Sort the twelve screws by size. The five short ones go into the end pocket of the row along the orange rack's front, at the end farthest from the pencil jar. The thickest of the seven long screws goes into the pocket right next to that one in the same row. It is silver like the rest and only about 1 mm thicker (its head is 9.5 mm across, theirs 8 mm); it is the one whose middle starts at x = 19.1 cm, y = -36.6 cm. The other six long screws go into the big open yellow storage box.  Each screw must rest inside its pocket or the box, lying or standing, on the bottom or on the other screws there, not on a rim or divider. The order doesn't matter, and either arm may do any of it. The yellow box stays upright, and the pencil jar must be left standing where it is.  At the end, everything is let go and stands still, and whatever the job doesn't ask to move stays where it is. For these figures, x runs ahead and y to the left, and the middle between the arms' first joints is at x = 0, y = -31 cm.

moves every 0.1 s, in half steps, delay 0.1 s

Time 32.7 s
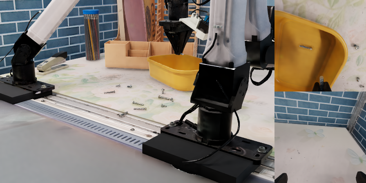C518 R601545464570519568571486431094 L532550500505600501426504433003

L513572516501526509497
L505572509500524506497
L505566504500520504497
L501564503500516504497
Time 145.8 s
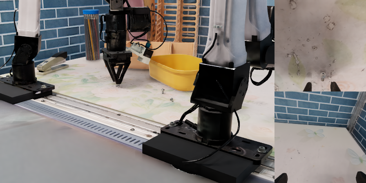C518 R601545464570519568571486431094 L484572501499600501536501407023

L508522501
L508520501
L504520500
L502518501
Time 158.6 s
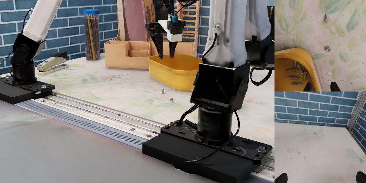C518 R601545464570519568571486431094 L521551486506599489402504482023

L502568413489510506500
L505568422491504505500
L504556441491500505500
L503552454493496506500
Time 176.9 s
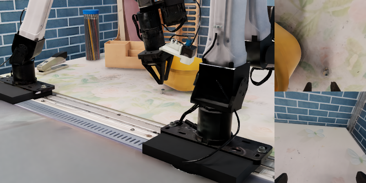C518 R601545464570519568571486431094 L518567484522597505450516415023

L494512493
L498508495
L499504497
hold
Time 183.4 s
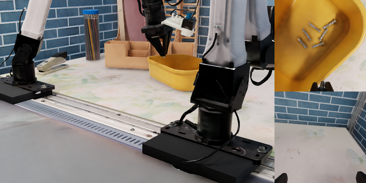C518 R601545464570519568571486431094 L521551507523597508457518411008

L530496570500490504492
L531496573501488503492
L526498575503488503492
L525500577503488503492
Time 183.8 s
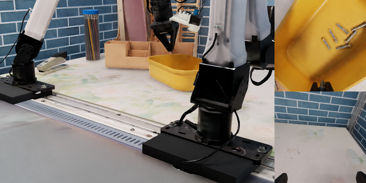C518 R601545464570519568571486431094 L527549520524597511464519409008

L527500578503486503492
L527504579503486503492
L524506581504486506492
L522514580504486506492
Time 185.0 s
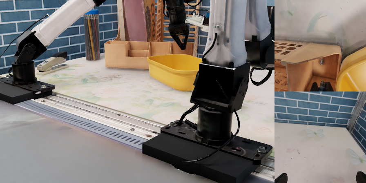C518 R601545464570519568571486431094 L541555553522596519482523404008

L510542517
L511536511
L510532506
L509536506
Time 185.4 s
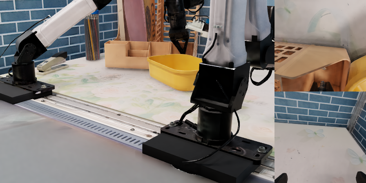C518 R601545464570519568571486431094 L541559555522596520482524404008

L505540504
L503544503
L500546504
L500540504
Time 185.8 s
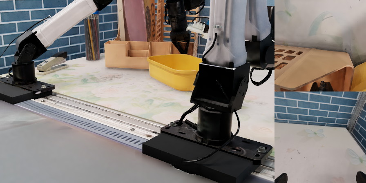C518 R601545464570519568571486431094 L543561556523595520482524405008

L499534502
L499528502
L499526502
L497524501
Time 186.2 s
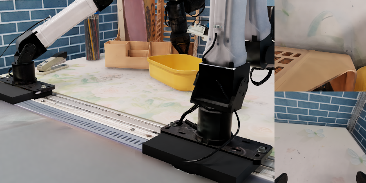C518 R601545464570519568571486431094 L543563556522595520482524405008

L497524501
L497522501
L498516499
L498508499
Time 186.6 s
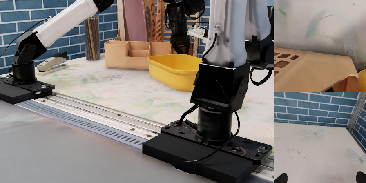C518 R601545464570519568571486431094 L543565556521596519482523405008

hold
L500496500
L500496500
L500496500
L500496500
L500496500
L500494500
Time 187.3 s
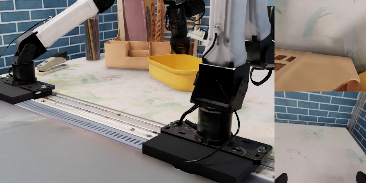C518 R601545464570519568571486431094 L542567556521596519482523404008

L502494501
L502494501
L502494501
L502492501
L502494501
L502494501
L502494501
L502494501
L502494501
L502494501500500500514
L502492501500500500510
L496482499500502500507
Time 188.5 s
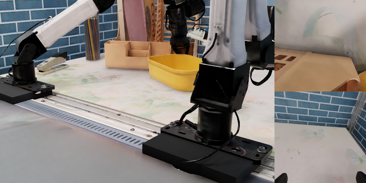C518 R601545464570519568571486431094 L543566556521596519482523405014

L489480496
L481460493499504504500
L477434493500504504500
L473396492502506501507
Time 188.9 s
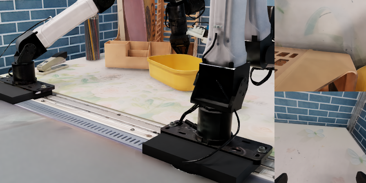C518 R601545464570519568571486431094 L542564556520596519480523405018

L469372486504508500507
L463386479502508501505
L464402473501508503500
L468434466500508504500
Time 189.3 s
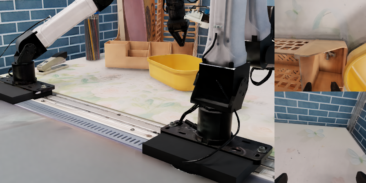C518 R601545464570519568571486431094 L539549555521596520478524406024

L476458463500506504500
L487480447500508504500
L496490428501512503500
L516490412504514500500
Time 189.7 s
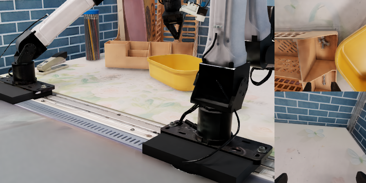C518 R601545464570519568571486431094 L535545551518597518475523406024

L529484410506514496500
L529478438507508492500
L522480451505506493500
L514480458504502495500
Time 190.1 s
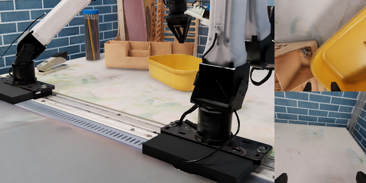C518 R601545464570519568571486431094 L538546538519597517466523409024

L514480460504502495500
L512480464504502495500
L516482461503502497500
L513482467503502497500
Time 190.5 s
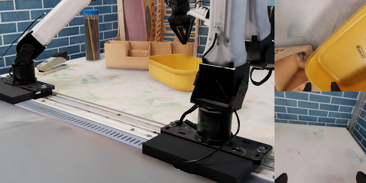C518 R601545464570519568571486431094 L540546533519597518464524410024

L513484473
L508498475
L506504474501500503500
L506508474
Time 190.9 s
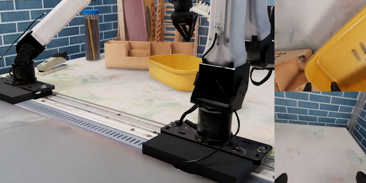C518 R601545464570519568571486431094 L542543530522596519463526411024

L508510473501502503500
L506516479
L504518484
L502518490
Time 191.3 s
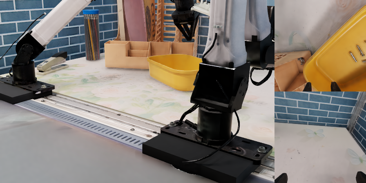C518 R601545464570519568571486431094 L543542528523596519462527411024

L502516490
L502518490
L501516492
L500512494
L499506497
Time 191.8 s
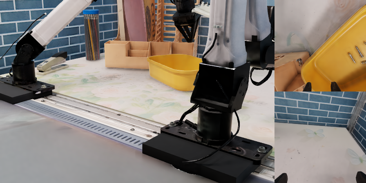C518 R601545464570519568571486431094 L543543527522596519462526411024

hold
hold
hold
hold
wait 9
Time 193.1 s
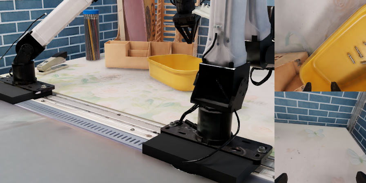C518 R601545464570519568571486431094 L543544527521596519462526411024

done
